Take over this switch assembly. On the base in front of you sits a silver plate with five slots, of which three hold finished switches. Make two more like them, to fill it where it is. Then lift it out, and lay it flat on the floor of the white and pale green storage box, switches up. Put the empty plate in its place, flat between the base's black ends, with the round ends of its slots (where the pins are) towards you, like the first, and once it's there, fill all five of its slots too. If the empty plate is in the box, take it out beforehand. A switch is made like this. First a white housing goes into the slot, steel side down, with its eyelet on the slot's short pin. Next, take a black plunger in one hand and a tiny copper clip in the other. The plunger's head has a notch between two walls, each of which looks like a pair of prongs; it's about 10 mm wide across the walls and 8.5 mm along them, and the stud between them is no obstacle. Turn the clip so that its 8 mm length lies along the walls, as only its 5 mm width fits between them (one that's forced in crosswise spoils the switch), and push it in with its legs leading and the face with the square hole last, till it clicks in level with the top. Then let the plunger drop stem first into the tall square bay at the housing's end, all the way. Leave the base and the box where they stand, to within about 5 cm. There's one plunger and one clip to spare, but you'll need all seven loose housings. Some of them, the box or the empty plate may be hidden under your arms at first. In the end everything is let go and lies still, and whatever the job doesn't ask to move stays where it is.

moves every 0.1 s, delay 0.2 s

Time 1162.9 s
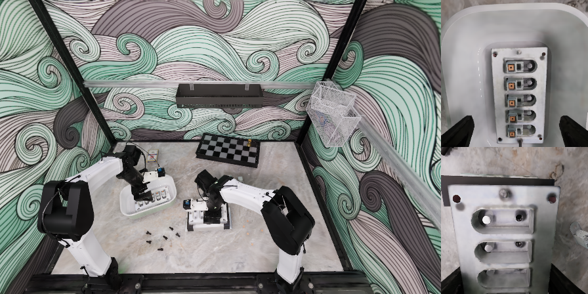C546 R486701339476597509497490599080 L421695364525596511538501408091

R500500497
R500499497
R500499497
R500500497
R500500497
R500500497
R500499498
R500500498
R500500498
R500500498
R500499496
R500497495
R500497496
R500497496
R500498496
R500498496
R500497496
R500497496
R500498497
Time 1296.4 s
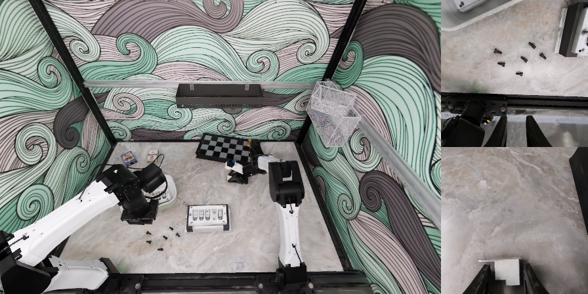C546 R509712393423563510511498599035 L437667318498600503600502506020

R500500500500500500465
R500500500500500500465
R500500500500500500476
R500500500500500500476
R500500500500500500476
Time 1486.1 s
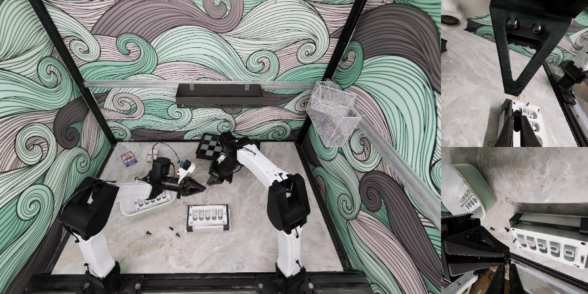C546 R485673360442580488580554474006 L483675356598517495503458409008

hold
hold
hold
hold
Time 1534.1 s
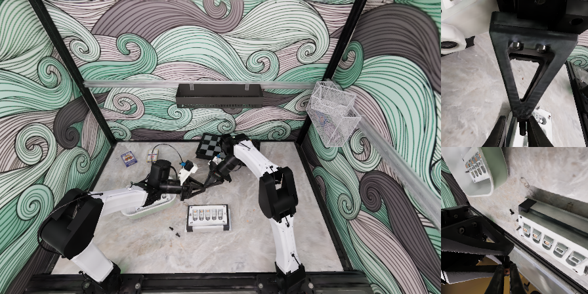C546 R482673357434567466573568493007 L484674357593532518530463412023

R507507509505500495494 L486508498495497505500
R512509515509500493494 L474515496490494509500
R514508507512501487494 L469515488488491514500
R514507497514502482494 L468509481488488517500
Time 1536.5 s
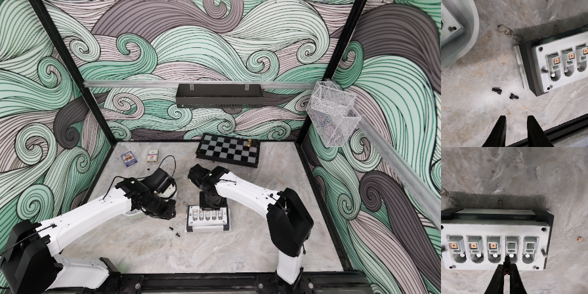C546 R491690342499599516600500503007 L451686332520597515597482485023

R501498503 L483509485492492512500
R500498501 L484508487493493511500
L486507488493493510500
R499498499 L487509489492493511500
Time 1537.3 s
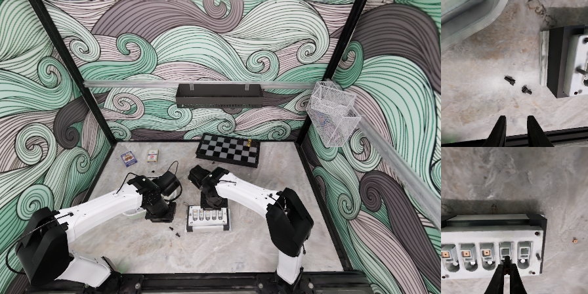C546 R492690343501598519600499502007 L448692330506600506600494499023

R498499500 L489501491496497507500
R498499500 L490500491496498506500
R498498500 L490499491497499506500
R499499500 L490500491497499506500
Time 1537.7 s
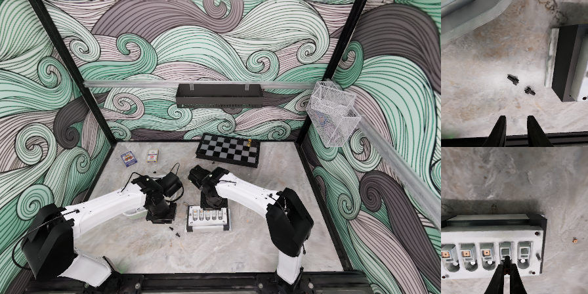C546 R492690343501598519600499502007 L448693329504600504600496502023

L490500491497500506500
L492500492497500505500
L494500494498500503500
L496500497
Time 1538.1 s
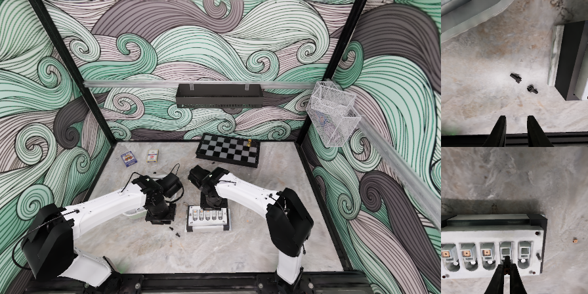C546 R492690343501598519600499502007 L446693328500600502600500502023

L498500498
hold
hold
hold
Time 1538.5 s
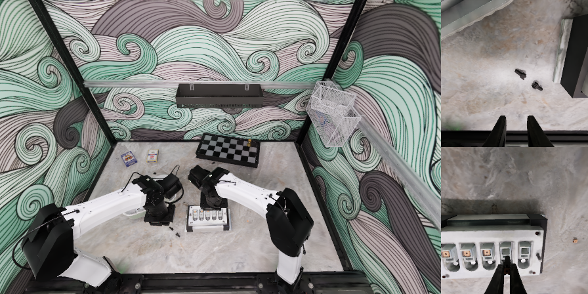C546 R492690343501598519600499502007 L445693327499600501600501502023

R499501500
R498502501
R498504501
R499506500
R499509500
R500511499
R502513498
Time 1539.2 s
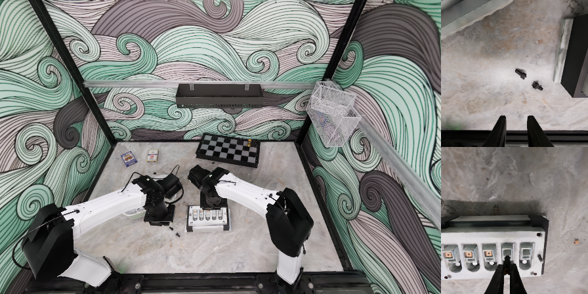C546 R491690344500598520600500502007 L445693327499600501600501502023

R503515496
R504514495498500497494
R504512496498500497494
R503511496498500498494
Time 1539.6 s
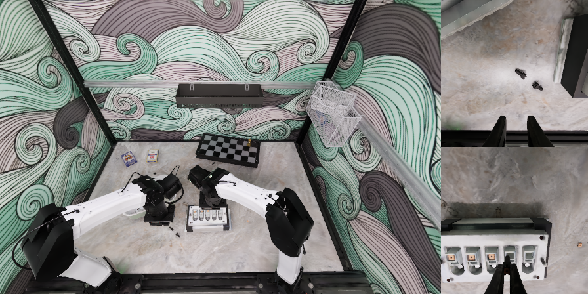C546 R491690344499598520600501502007 L445693327499600501600501502023

R504511496498500497494
R504511496498500497494
R504510496498500497494
R503508498
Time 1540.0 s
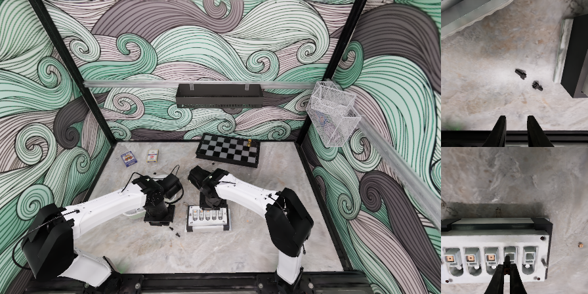C546 R491692344499598520600500502007 L445693327499600501600501502023

R502506499
R501503500
hold
hold
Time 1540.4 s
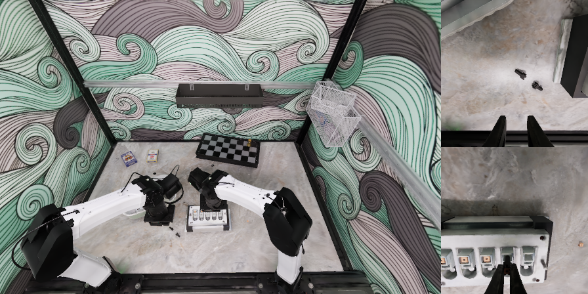C546 R491693343501598519600499502007 L445693327499600502600501502023

hold
R500501501
hold
R500502501
R500502501
R500502501
R501503500
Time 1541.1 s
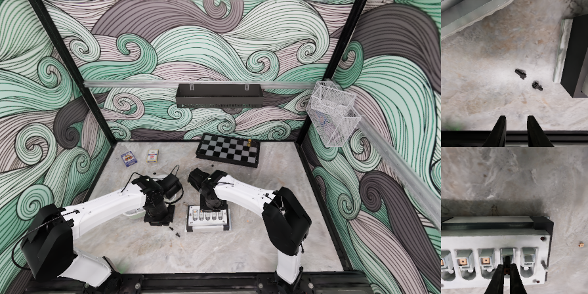C546 R491694343501598519600499502007 L445693327499600502600501502023

R501504500
R501504500
R500503500
R500503501
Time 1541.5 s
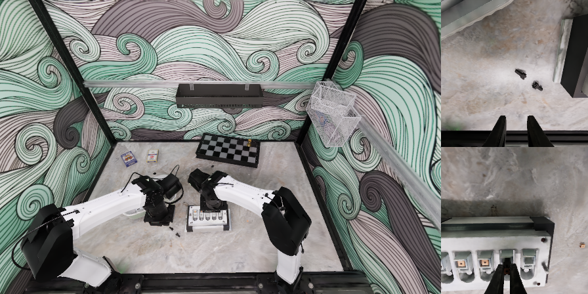C546 R492695343501598519600498502007 L445693327499600502600501502023

R500503500
R500503500
R500503500
R500503501
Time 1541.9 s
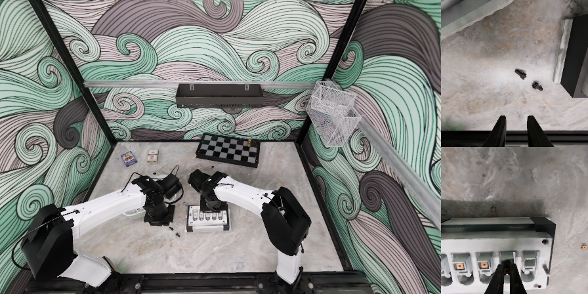C546 R492696343501598519600498502007 L445693327499600502600501502023

R500503501
R500503500
R500503500
R500503500
R500503500
R500502500
R500502500
hold
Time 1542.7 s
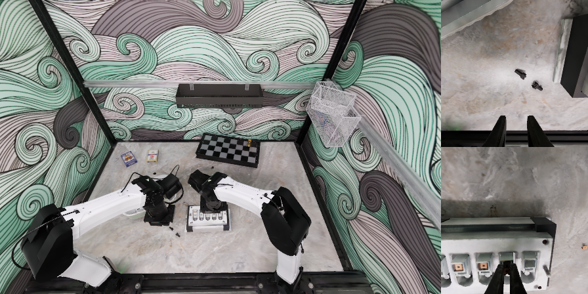C546 R491696343501598519600499502007 L445693327499600502600501502023

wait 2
R500499500
hold
R499499500500500501514
R499499500500500501509
R499499500500500501506
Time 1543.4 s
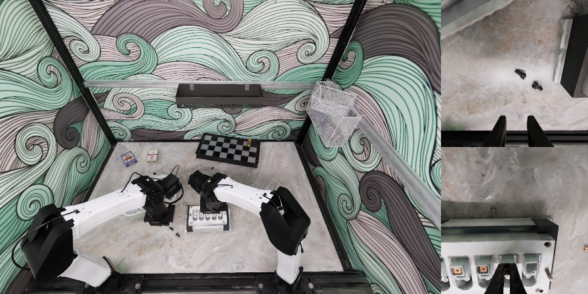C546 R491697343501598519600499502008 L445693327499600502600501502023

hold
hold
hold
hold
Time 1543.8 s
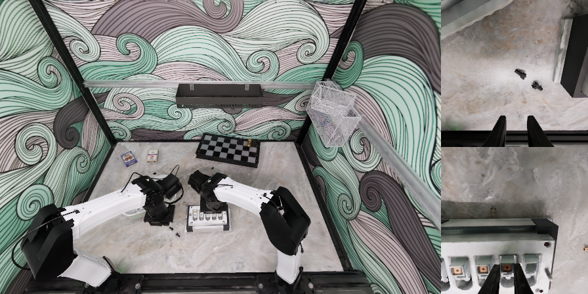C546 R491697343501598519600499502015 L445693327499600502600501502023

R500494498498500500500 L503496501505494503500
R501489496 L506491501510488505500
R503481497498492501500 L510491503515482506496
R505474498499484502500 L512491506519478506500
R510471499501477503500 L512496508520475505500
R513468500502474504500 L513500508520474504500
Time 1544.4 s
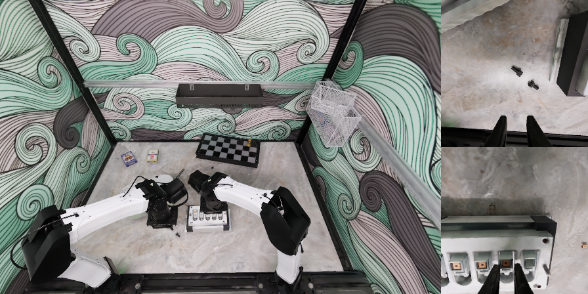C546 R492694342500599517599498510015 L449692325492599512599506513019

R519474500502472504500 L510506508519474504500
R524484496501471502500 L508512508518474505500
R526494494500470500500 L504517507517474506500
R525496495501469501500 L501519506517474507500
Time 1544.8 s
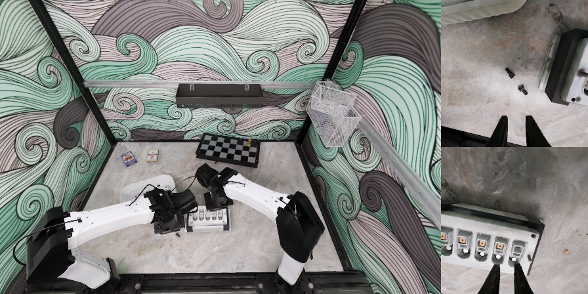C546 R497688342493598518595502530015 L454693324487596524595505532019

R523499495501468502500 L498520506517474507500
R522500496502468503500 L497519506518474507500
R520502497503468503500 L501521507518474504500
R519503498503468503500 L505522507518475501500
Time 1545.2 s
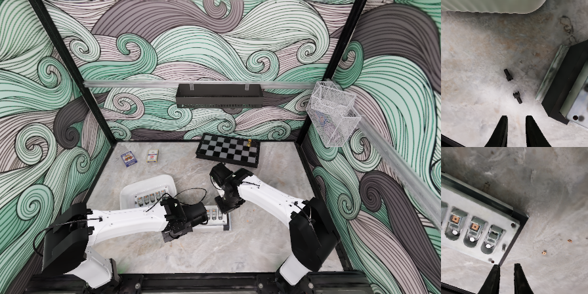C546 R507689340490598514585501553015 L455698324475591532585505552019

R518505498503468503500 L501526505514480502500
R518507498503468503500 L495529503510485504500
R518509498503468503500 L492521503507490505500
R517510498504468503500 L492513503505494505500
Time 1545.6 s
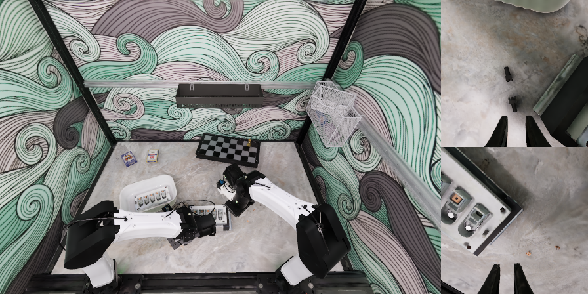C546 R515692339487599511568501574015 L456706324466587536573500568019

R516511498503468503500 L495504504504497504500
R514512497503468503500 L495502504503499504500
R512513498503468504500 L494502504503500504500
R511516497503468504500 L494502504502500504500
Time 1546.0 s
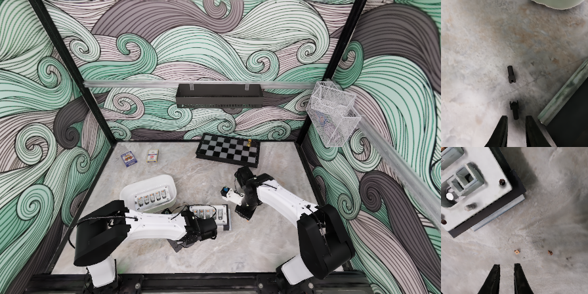C546 R522698338484599507546501589015 L456709324464586536570499571019

R505511498502476504500 L494502503502500504500
R503512498501477504500 L495502501501500504500
R501513499501479504500 L496501501
R503515498500480504500 L497500500
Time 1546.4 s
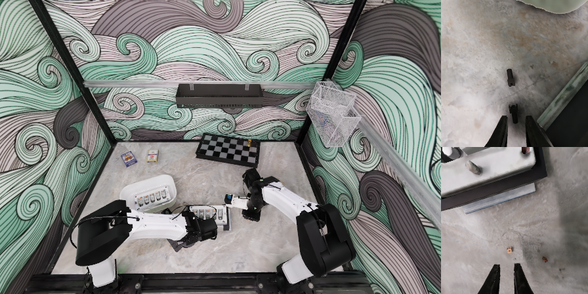C546 R526702337482598505523499597015 L455709325462584538570499571019

R501511497499485504500 L498499499
R499508498500487504500 L498499499
R498507498500488504500 L498499499
R499509497499488503500
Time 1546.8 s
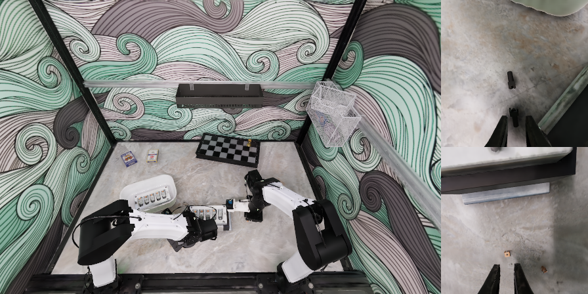C546 R528706337481598503508499600015 L454709325461584539570500571019

R499510497498489503500
R499510497498489503500
R499509496498490504500
R499506496499493504500
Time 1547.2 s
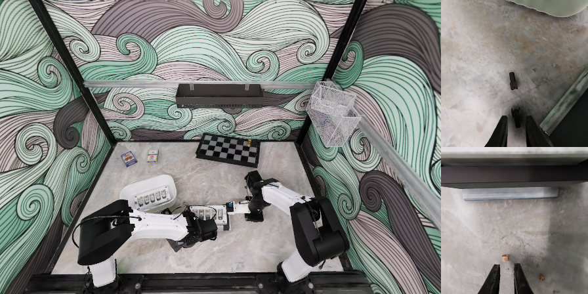C546 R528708338481598501498499600015 L454709325460583538570501571019

R499503496499495503500
R498501496498497503500
R498500497498498503500
R498500497498499503500
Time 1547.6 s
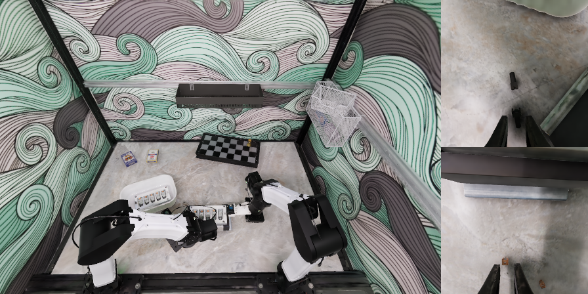C546 R528710337480598501493498600015 L454709325460583538570501571019

R498500496498499503500
R498500497498499503500
R499500497
R499501497
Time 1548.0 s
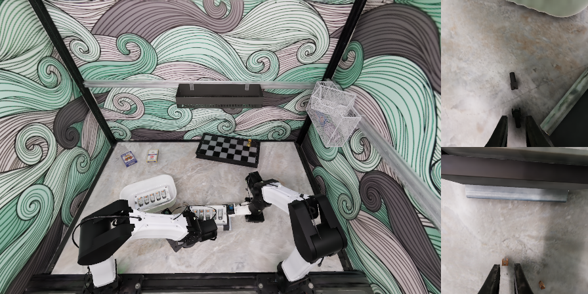C546 R528710337478598500493498600015 L454709325460583538570501571019

R500500497
R500500498
R501500498
hold
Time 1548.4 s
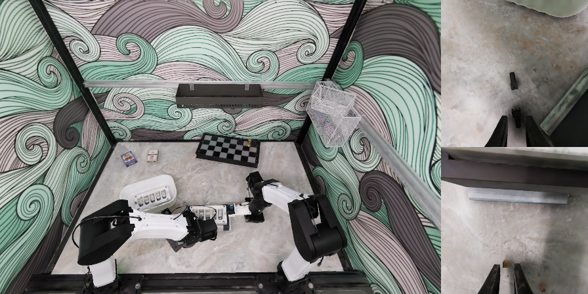C546 R527710337477597499492499600015 L454709325460583538570501571019

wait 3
R501503500 L501503499
R501506500 L501506499
R501506501 L501506499
R500507503 L502509499500499499500
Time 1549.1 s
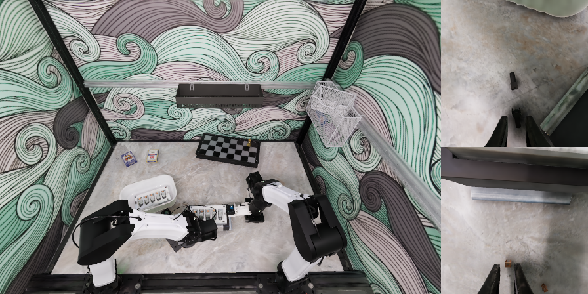C546 R528710336477597498492501600015 L454709325460583538570501571019

R500506505 L501512498
R500505504 L501512498
R500503504 L500510498
R499502504 L501508498
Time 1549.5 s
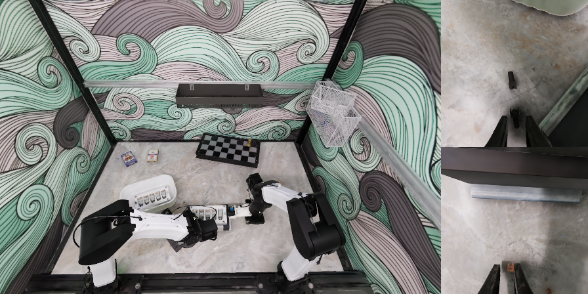C546 R528712336477597497492502600015 L454710325461584538570500571019

R499501504 L500507498
R499501504 L500507498
R500501503 L499507498
R500501503 L500505498
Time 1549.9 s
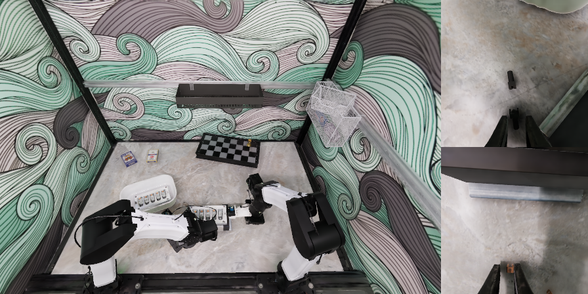C546 R528712336477597498492501600015 L454711325461584538570500572019

L500503498
L501501499
hold
hold
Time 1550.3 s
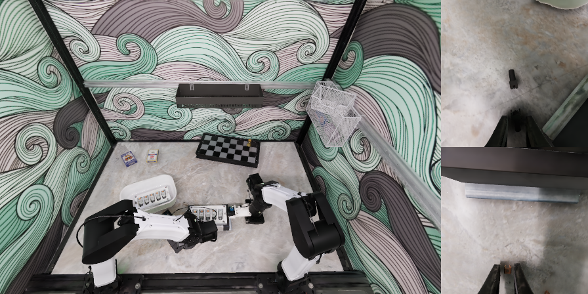C546 R528713337477597498492500600015 L454712324461584538570500572019

hold
R500498500 L499500500500500501481
R501496500 L499500500500500501481
R501496500 L499500500500500501493
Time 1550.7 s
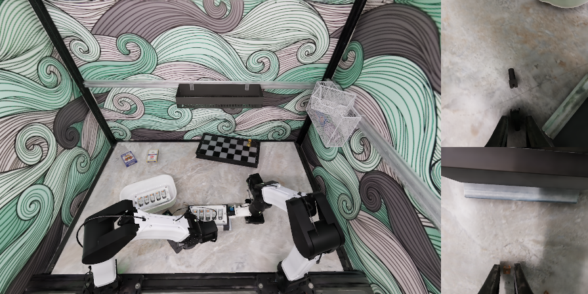C546 R528713337477597498492500600015 L454712324461584538570500572008

R500497499 L499500500500500501493
R500498499 L499500500500500501493
R500498500
R500500500
hold
hold
hold
hold
hold
R500499500
R500497500
R500497500
R500497499
R500498500
R500499500
R500500500
R499501500
hold
hold
hold
hold
R500499500
R500498500
R500498500
R500498500
hold
R500500500
hold
R500502500
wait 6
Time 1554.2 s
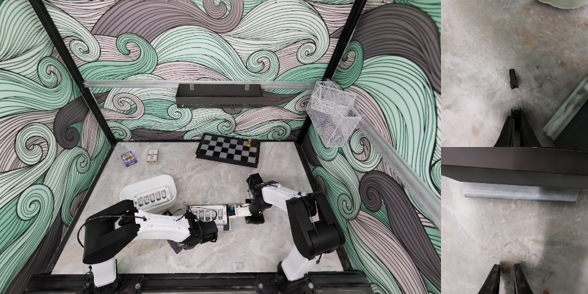C546 R528713337477597499492499600015 L454712324460583538570500572008

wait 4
R501498500
R500496499
R500496499
R500496499
R501497500
R501498500
hold
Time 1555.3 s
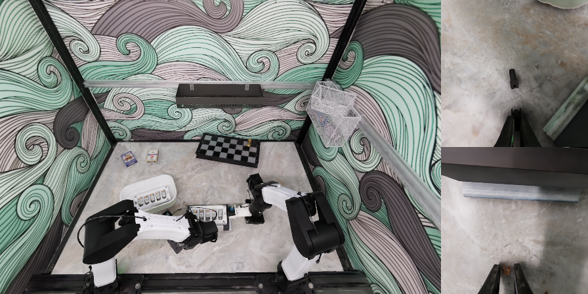C546 R528713337477597498492500600015 L454712324460583538570500572008

R500499501
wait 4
R499497501
R499496501
R500496502
R500496502
R499497503
R499498503
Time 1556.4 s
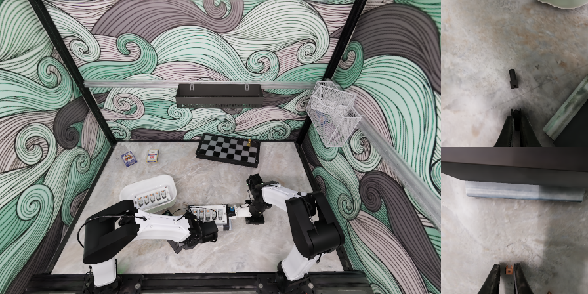C546 R528713336477597497493501600015 L454712324460583538570500572008

R499498504
R500498504
R499498504
R499498503
R499498503
R499498504
R500498503
R500498503
R500499502
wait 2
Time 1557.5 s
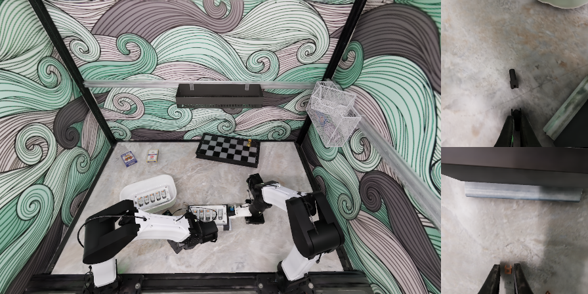C546 R528713337477597498493500600015 L454712324460583538570500572008

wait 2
R500499501500500501485
R500499501500500501485
R499500500500500501495
R499500499500499500495
R499500499500499500495
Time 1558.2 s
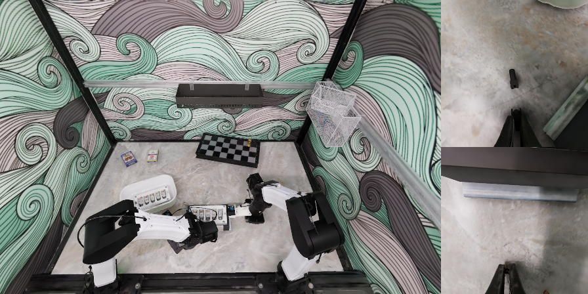C546 R528713337477597498493500600006 L454712324460583538570500572008

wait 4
R499495492496500502495 L503495502502500499493
R497490485493500503495 L505491504503500498493
R494480488490506506495 L505482504504508496493
R491472493488512509495 L506474505505515495493
R489468498486517511495 L507467506506522493493
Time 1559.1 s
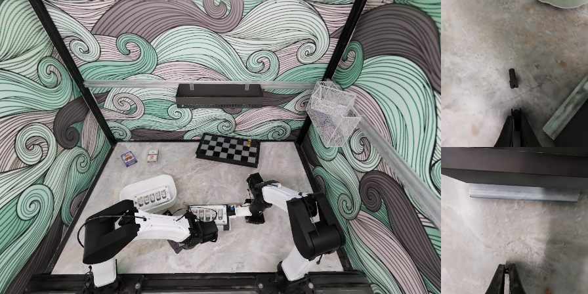C546 R527709336475597495494503600006 L455711324462584539571500570008

R488468499484520512495 L508465508507525493493
R486469497481521512495 L510467510508527494493
R485471497479522512495 L512468512509528494493
R484474498477522511495 L514469514509529494493
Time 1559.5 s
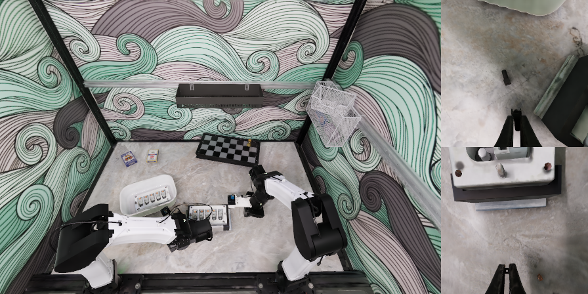C546 R524699339466594493508510599006 L456703324477586546582492556008

R483477499476522511495 L516468516509529494493
R481478501475521510495 L518469518509529493493
R481478502475521510495 L519471519509529493493
R480479504475521510495 L520472518509530492493
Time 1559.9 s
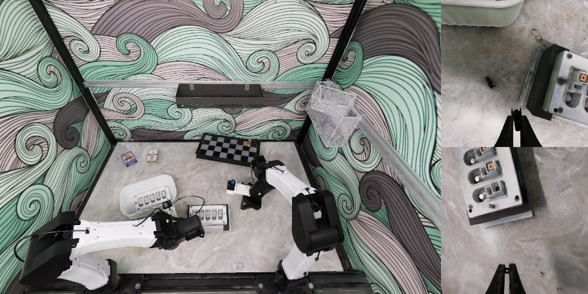C546 R519689343454588487527528592006 L460694327498584554595484528008

R479480505474521510495 L522472518509530492493
R478481507474521510495 L524472519509531491493
R477482508473521510495 L526472520509531491493
R476483509473520510495 L526473520510531490493
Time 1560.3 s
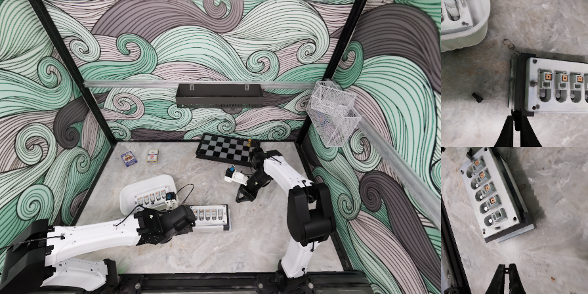C546 R513681348444581481540546580006 L463689331517582554598479502008

R475484509472519509495 L527473520511532490493
R474485510472518509495 L528473520512532489493
R473486511472518509495 L528472521512532489493
R471488510471517509495 L529471521513531488493
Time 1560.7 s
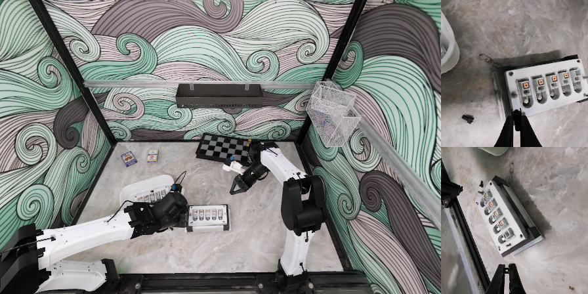C546 R507676353436574477548561563006 L467686336533580550594474479008

R469489510471516509495 L529471522513531488493
R467491511471515509495 L531472523513531488493
R467492512472514508495 L532470525514530487493
R468497509471514506495 L532468525514530486493
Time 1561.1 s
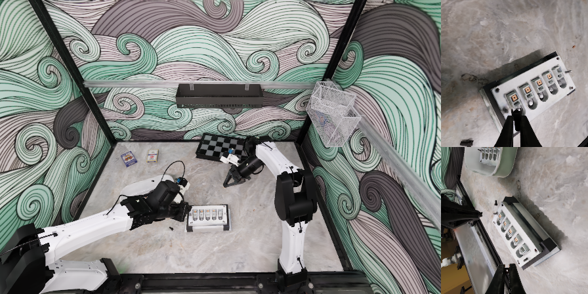C546 R499672359427563473552577538006 L471684341552576539582469452008

R469501506470513504495 L530469524514530486493
R469506500470513504495 L529470524514529486493
R470507498472512504495 L527472521513527487493
R475507497477510504495 L523474517513522489493
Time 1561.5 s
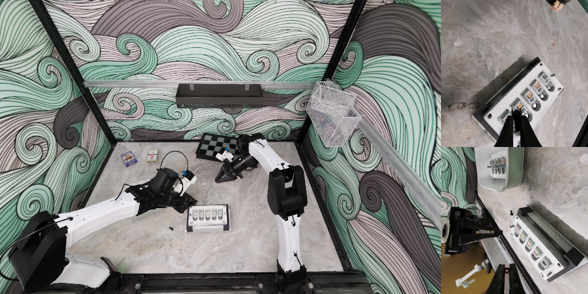C546 R491671362423555469553583516006 L476682347564571528567465435008

R483508498483506504495 L519475516513518490493
R490508499488504503495 L515478515513514492493
R494509500492502502495 L512480516512510494493
R495509499493501502495 L511482516511508494493
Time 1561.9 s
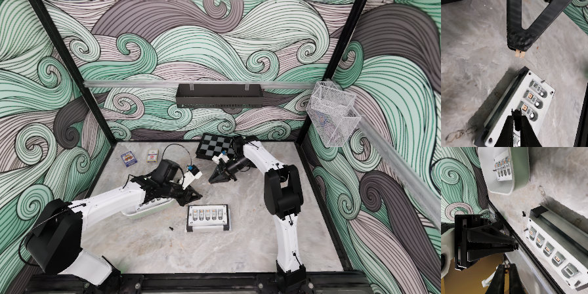C546 R486670361419549468552585500006 L480679350573566519553465423008

R495510498494501502495 L510482516511507495493
R495510498494500502495 L510483517510506495493
R496509499495500501495 L509483518510506495493
R497506499497500501495 L508483515510505495493
